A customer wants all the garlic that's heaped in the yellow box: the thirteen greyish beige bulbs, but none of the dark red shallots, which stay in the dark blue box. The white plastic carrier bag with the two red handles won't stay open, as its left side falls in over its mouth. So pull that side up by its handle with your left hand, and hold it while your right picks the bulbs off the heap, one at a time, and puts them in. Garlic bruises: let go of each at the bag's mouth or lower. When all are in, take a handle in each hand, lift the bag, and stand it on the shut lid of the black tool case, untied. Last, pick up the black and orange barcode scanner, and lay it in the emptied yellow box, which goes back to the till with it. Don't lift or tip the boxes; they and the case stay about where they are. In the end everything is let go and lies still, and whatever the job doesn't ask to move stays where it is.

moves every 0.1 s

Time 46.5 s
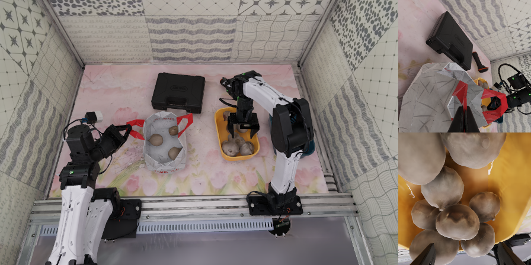C561 R542713364508594466599489495068 L437679357546537581556417506004

R495531500505501501500
R494523502505501501500
R495516503504502501500
R497513501503501501500
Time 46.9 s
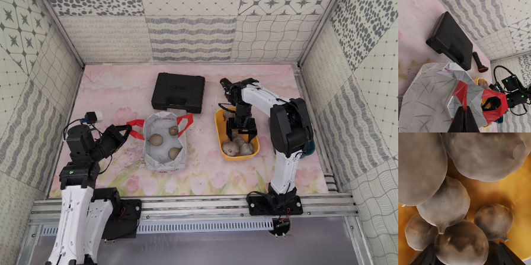C561 R541719364507595468599491494068 L437679357546537581556417506004

R498510500
R499508499
R499507499
R499506498
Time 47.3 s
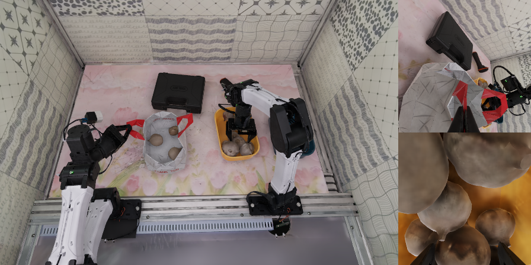C561 R541720364506595469599492494068 L437679357546537581556417506004

R499505498501501499495
R500505498501501499495
R500505498501501499491
R500503498501501499491
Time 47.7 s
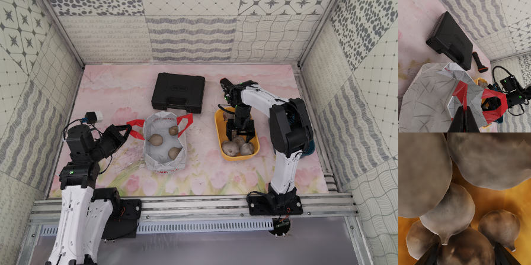C561 R540721364505595469600493493060 L437679357546537581556417506004

R501501499501500499491
R502500499500500499491
R502500499500500499495
R502500499500500499495
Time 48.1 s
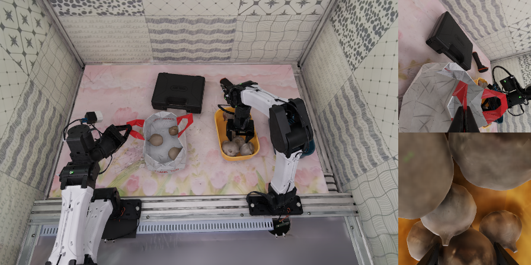C561 R540722364505595470599493493059 L437679357546537581556417506004

R502490502500500499495
R501479506500500499506
R500458512507496501500
R498438518513493503500
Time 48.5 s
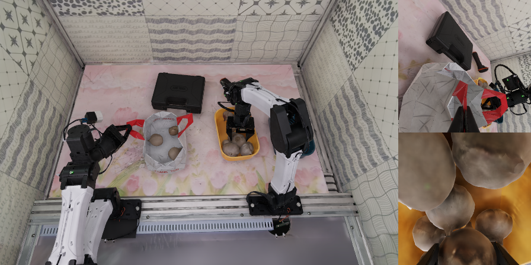C561 R540717367506596473599492493059 L437679357546537581556417506004

R494425513518490505500
R489417508521487506500
R483419497521485506500
R480424490520485506500
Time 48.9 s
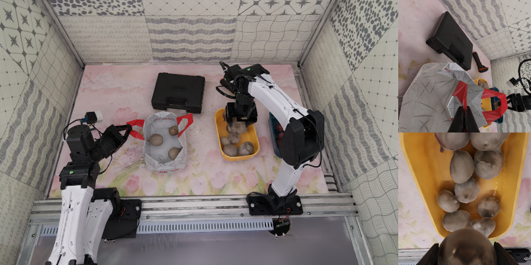C561 R535694370501600495600499504059 L437679357546537581556417506004

R482437488520486505500
R485446490521487505500
R492464496516491504500
R496477502511495503500
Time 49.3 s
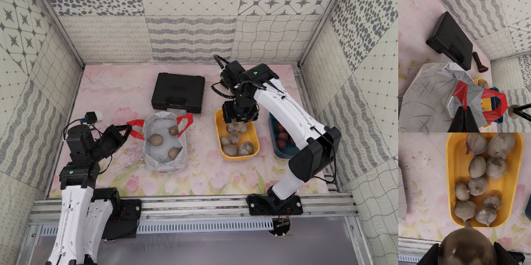C561 R531681365496599511599502515059 L437679357546537581556417506004

R498486507506498502500
R497490508505498502500
R497490508504498502500
R496490508504498502500
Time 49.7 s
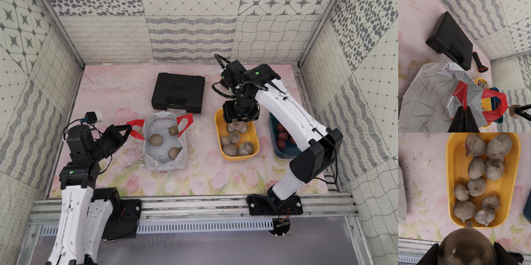C561 R531679365496599513599502516059 L437679357546537581556417506004

R497491507504499502500
R498495505503499502500
R499499503
R499500502
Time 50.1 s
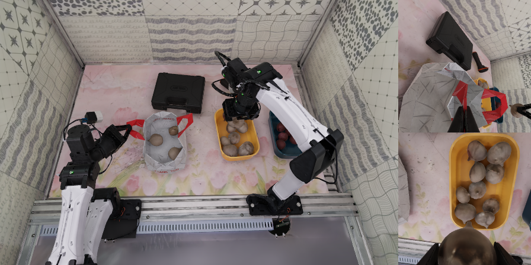C561 R530678366495599515598502518059 L437679357546537581556417506004

hold
R485498497502502503500
R471497493505503505500
R447495485506505507500
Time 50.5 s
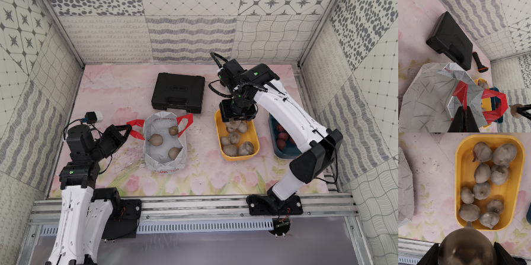C561 R525677364493598517598504519059 L437679357546537581556417506004

R431493481507506508500
R423491480508509509500
R420492483508512509500
R422495485508514508500
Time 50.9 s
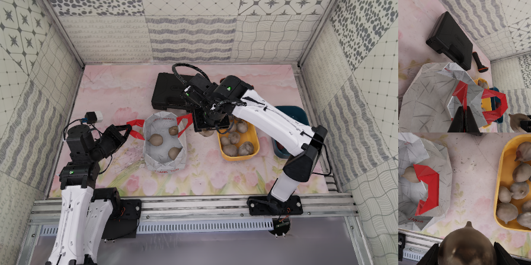C561 R504675356486596523597509521059 L437679357546537581556417506004

R423495486508514508500
R423498488508514508500
R424501490508514509500
R434523503506512506500
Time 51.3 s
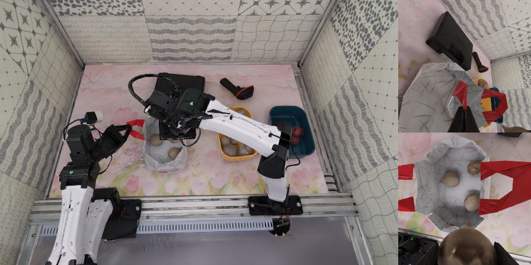C561 R474674348479593531597517515059 L437679357546537581556417506004

R445543515504509503500
R464561530503508501500
R475569539503506501500
R485562538503505502500
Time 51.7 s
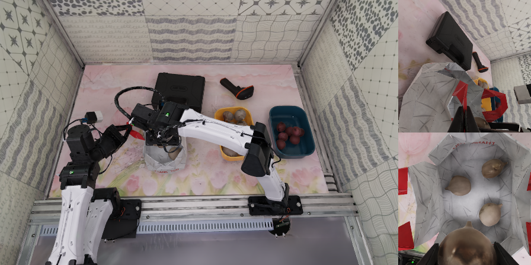C561 R464693353482593533598516509059 L437679357546537581556417506004

R486550535503503503500
R484534525503501504500
R486525518503500504500
R489519509502499502500
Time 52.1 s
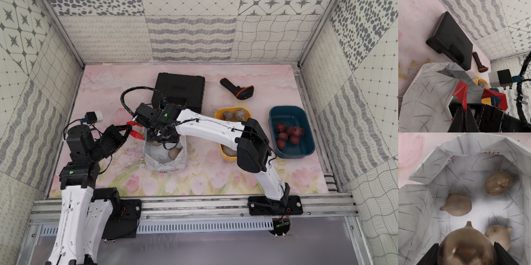C561 R462702361480592535598518507059 L437679357546537581556417506004

R494517506
R496514504500499500514
R498514502500500499512
R500514501499500498507
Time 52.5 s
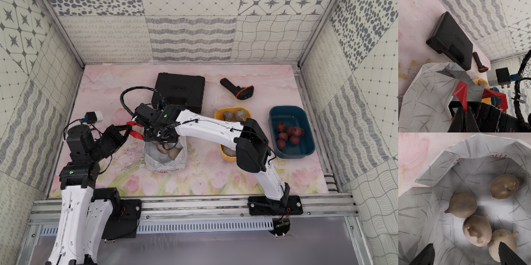C561 R460702362478591536598520509070 L437679357546537581556417506004

R501514500
R501514500
R501514500
R503500493
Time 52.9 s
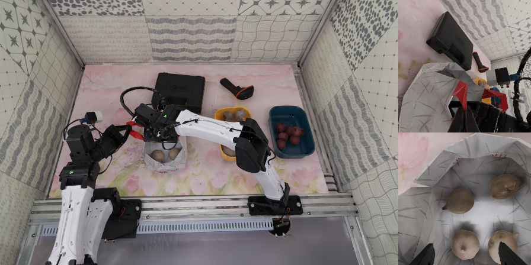C561 R460703362478591536598520509070 L437679357546537581556417506004

R504485486
R508457474
R510431464
R523415462
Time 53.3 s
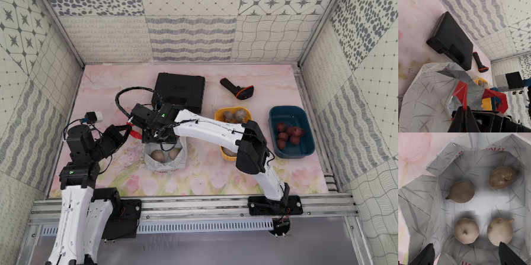C561 R459694356479591534598519510070 L437679357546537581556417506004

R541412465
R571434484500501497500
R590451501501500496500
R599475516501493492500
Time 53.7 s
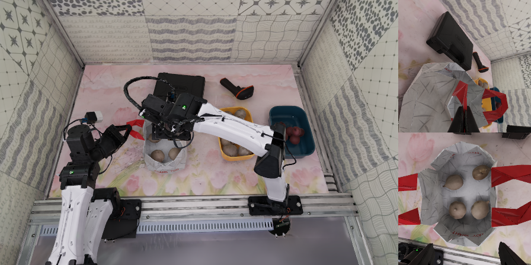C561 R477677352480592535598518510070 L437679357546537581556417506004

R596490526500485490500
R582508528499478488495
R571521527499472488495
R559533527499469489492
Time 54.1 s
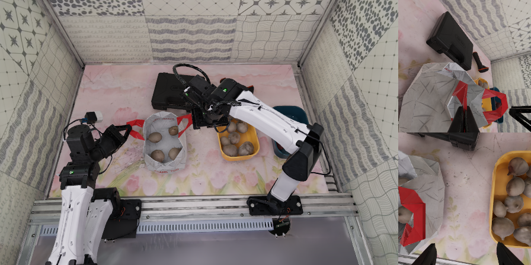C561 R507682364491595529598503522065 L437679357546537581556417506004

R552538528499467490495
R546541531501466491500
R543542534502466492500
R534533530503466493500
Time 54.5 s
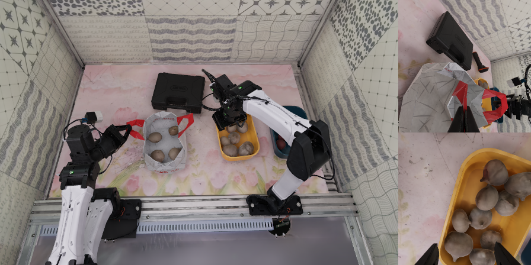C561 R527700374498597522589491545061 L437679357546537581556417506004

R525523527503466492500
R513514520503467491500
R507513513501468489500
R504507505500477492500
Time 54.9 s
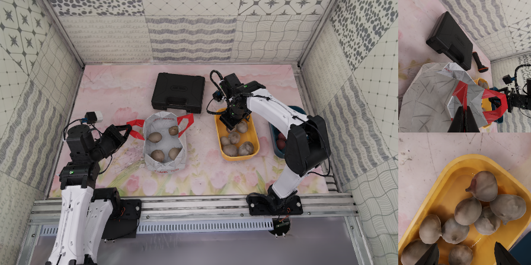C561 R532706381500597523571484569061 L437679357546537581556417506004

R503502502500486495500
R502499499500493498500
R502498498500496499500
R502498498
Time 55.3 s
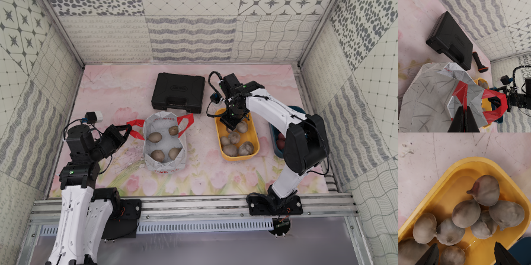C561 R532707381500597524564481575061 L437679357546537581556417506004

R502498498
R502498497
R501498497
R501499497
R501498498
R500498498
R500497499
R500497499
R500497499
R500498500
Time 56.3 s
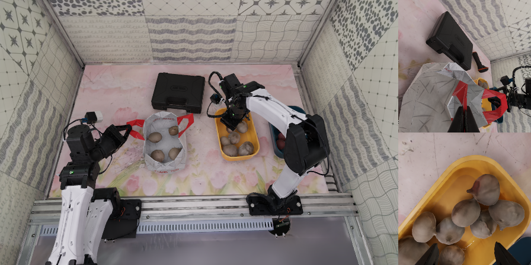C561 R533707381501597524563481575061 L437679357546537581556417506004

hold
hold
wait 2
R502512502
R504524504500501501500
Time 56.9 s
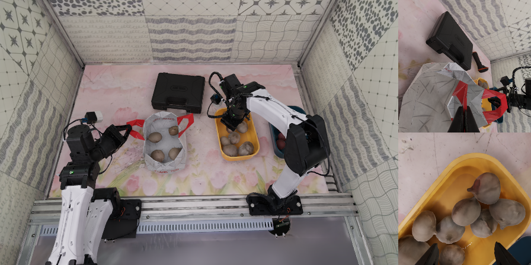C561 R534708380501597523563482575061 L437679357546537581556417506004

R504535507500501502500
R500537513501500504500
R495538517502499504500
R492541518502498504500
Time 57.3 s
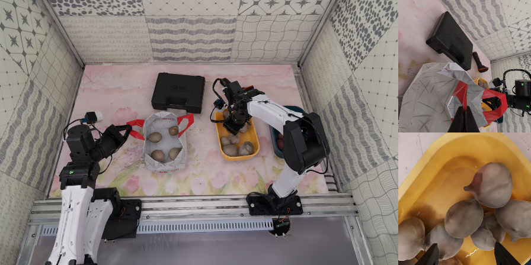C561 R536718382501597523565482574061 L437679357546537581556417506004

R491536516501498504500
R491529514501498504500
R492520512501499503500
R494519507
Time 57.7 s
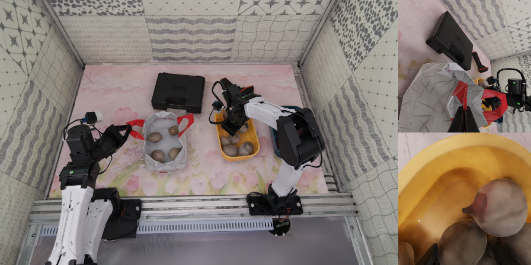C561 R535724385499597525565482574061 L437679357546537581556417506004

R496517503
R497515501
R498514500
R498513500
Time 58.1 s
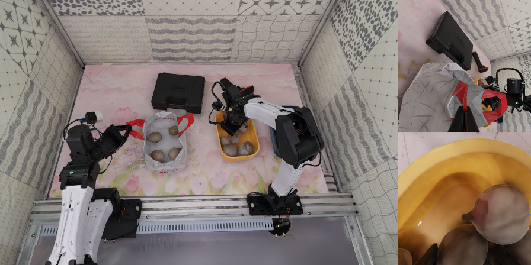C561 R534725386498597526565482574061 L437679357546537581556417506004

R498513499497499500495
R499511499497499500495
R500506498498499500491
R500503498499500501491
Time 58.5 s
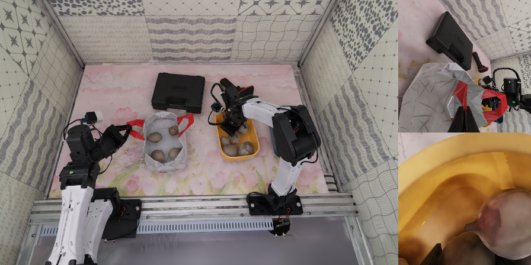C561 R534728386498597523564484575053 L437679357546537581556417506004

R500501499500500500491
R501500500500500500491
R501500500500500500495
R501500500500500500495
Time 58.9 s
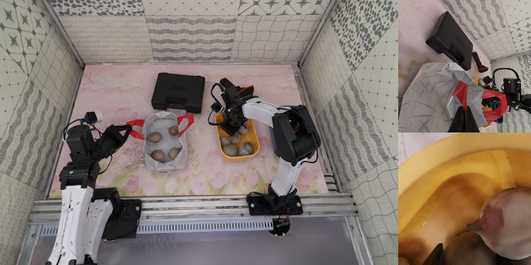C561 R534728385497597523564484575051 L437679357546537581556417506004

R501489497500500500495
R501479495500500500506
R502458490499507502500
R502438486499513503500
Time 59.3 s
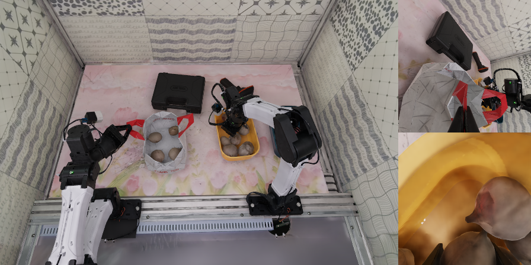C561 R535726383498598520566486574051 L437679357546537581556417506004

R499422484500521506500
R497417481500525507500
R495422473497528508500
R493429466495528507500
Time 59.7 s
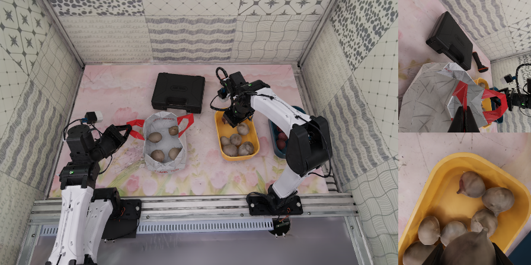C561 R534703381497598522582490557051 L437679357546537581556417506004

R492432460493529508500
R493432458494530508500
R495437462494531508500
R497444465495531508500
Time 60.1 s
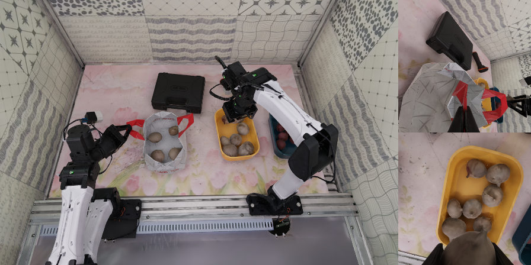C561 R531686372496598518594498533051 L437679357546537581556417506004

R499462474496523506500
R501477481497515503500
R501485487499508502500
R500486492502504502500
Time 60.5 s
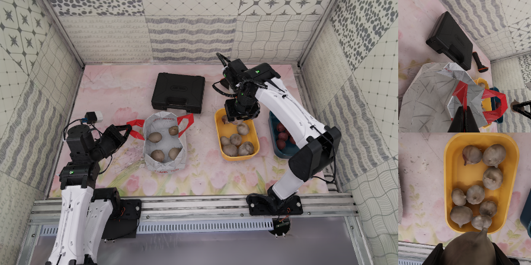C561 R532682368497599513598501519051 L437679357546537581556417506004

R498485495503502503500
R497485497504501503500
R497486498504500502500
R499489499503500502500
